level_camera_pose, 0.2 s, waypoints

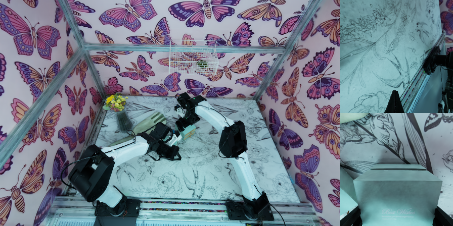R 104 785 546, -9 99 12, 80 0 60, 92. L 55 754 327, 71 70 -10, 60 -68 -42, 0. Camera 861, 1 77 64, 100 -1 0
R526696386491599512580500560092 L514688332571570490560432458000

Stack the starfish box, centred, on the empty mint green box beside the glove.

R526698387490599513580500560089 L502689323571570489560432458000
